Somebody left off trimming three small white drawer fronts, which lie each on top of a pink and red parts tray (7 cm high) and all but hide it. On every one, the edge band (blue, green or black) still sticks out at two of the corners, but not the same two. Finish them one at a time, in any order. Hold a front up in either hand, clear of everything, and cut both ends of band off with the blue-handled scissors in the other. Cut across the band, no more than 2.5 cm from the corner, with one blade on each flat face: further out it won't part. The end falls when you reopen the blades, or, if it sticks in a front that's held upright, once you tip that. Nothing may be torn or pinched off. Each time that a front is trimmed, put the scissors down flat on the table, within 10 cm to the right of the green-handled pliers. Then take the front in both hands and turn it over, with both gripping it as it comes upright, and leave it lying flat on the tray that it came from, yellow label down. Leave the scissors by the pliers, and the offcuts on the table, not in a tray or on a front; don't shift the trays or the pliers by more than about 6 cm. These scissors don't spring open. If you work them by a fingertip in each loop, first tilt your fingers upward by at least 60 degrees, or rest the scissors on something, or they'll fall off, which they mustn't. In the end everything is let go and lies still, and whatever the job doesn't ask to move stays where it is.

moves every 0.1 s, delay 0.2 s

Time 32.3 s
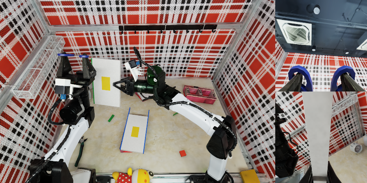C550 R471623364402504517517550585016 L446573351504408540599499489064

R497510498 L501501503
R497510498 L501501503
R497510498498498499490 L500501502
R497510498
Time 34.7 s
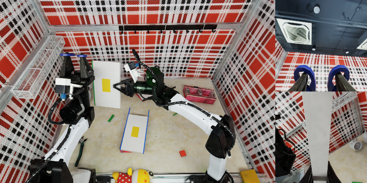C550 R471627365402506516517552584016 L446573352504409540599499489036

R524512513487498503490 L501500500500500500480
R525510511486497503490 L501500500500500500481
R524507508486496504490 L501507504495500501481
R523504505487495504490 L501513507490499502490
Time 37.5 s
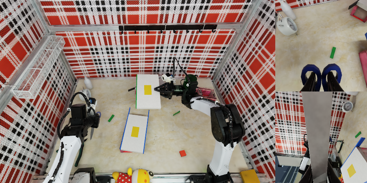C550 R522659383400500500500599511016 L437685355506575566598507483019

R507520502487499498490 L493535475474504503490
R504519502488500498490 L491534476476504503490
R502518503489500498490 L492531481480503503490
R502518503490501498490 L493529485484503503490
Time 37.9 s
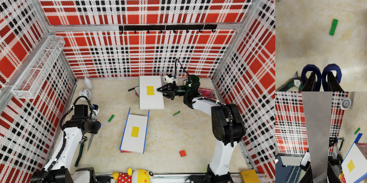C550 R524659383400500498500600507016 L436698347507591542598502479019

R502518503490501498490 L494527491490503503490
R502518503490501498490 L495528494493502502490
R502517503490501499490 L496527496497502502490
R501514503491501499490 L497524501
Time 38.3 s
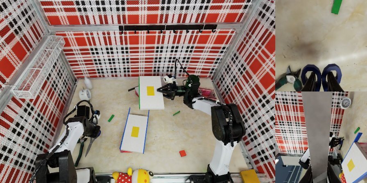C550 R525660383400500498500600506016 L435709341506597523597499477019

R501509502493501499490 L497518505503501502490
R500502501497500499490 L497515508504501501490
L497511508504501501490
R500496500 L498509507503501501490
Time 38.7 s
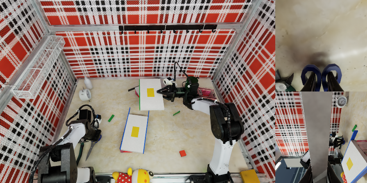C550 R525664384400501498501600498016 L434717339506598519597498476019

R500494500 L498505506503501501490
R500493500503500501490 L498502505
R500493501503500501490 L498501504502501501514
R500493501503500501490 L498501503501501501508
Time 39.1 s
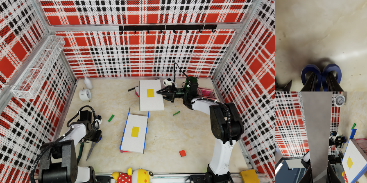C550 R525666384400502498502600495016 L434720340506598520597499476019

R500494500503500501490 L499501502501500501507
R500494500
R500495500
R500496500
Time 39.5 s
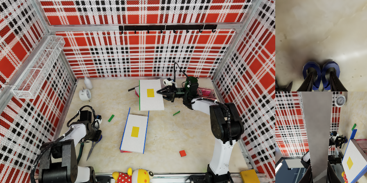C550 R525665384400501498501600496016 L434720341506598521597500476027

R500497500
hold
hold
L500495498
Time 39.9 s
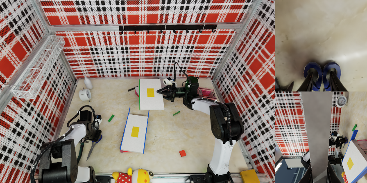C550 R525664384400501498501600497016 L434720341505597522597500476027

L500490497
L499481495
L498471494
L498468496
L498470498
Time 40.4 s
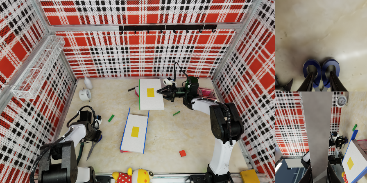C550 R525664384400501498501600497016 L434719339505598521597500476027

L499480497
L499488497
L499491499
L499490502
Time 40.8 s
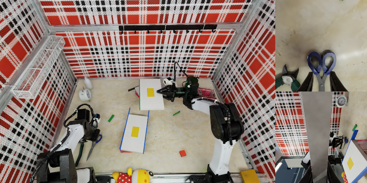C550 R525664384400501498501600497016 L433713338505598521597500476027

L499490504
L499490504
L500491504
L500494503
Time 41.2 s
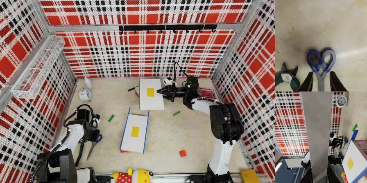C550 R525664384400501498501600498016 L433712337505598520597500476027

L501497501
hold
hold
hold
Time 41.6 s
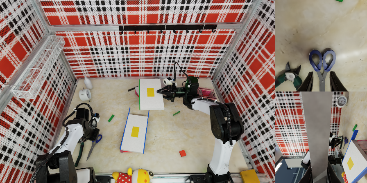C550 R525664384400501498501600498016 L433710338505598522597501476027

hold
L510498507502499494500
L519496512504497489500
L535492523506494480508
L547490531507490472508
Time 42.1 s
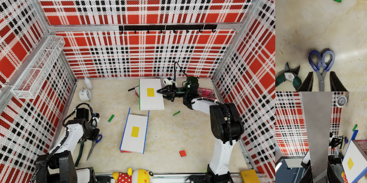C550 R525664384400501498501600498016 L434710339507597522597499476027

L556487537507489466510
L558484539506488463506
L558479540505488461509
L558474541505489460506
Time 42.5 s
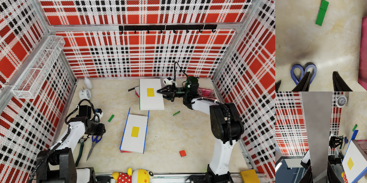C550 R525664384400501498501600498016 L445707346527592529596477484039

L556469541504490459509
L555466541503492458506
L553461540502495458510
L552457539501497458507
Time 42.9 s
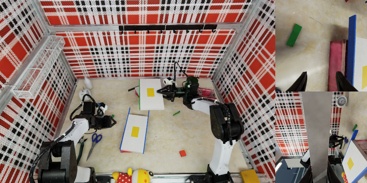C550 R525664384400501498501600497016 L460701357554576537583445493050

L549450537500500458510
L548446535500503458507
L545442532499507459509
L543440529498510461505
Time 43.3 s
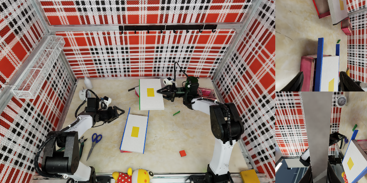C550 R525664384400501498501600497016 L473692368576552540557418499063

L540439524497514464500
L537439520497516468500
L536446514498518474500
L536454509498519479500
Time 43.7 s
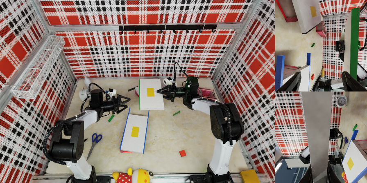C550 R525664384400501498501600497016 L485678378591523534524403501069

L538467504499519486500
L540477501499519490500
L537487498500516494488
L534495497501514497488
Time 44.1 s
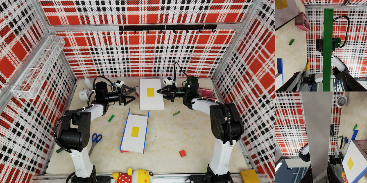C550 R525664384400501498501600498016 L495665384598504518504400502069

L526500497501511498476
L521502498501508499482
L513505498500505499460
L509505498500503500460
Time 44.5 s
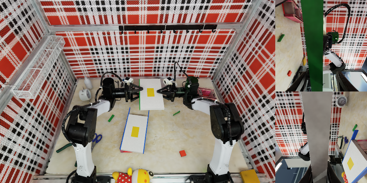C550 R525664384400501498501600498016 L505662384600501505501400502045

L506504498501502500475
R500505500 L505502498501502500485
R500505500 L506503498500502500485
R500505500 L506502498500502500485
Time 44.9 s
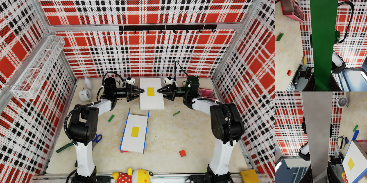C550 R525663384400501499501600499016 L506663384600501503501400502016

R500505500 L505502498
R499505500 L505502497
R499505499505500499490 L504502497506502500490
R499504499511500499490 L504502497512501500490
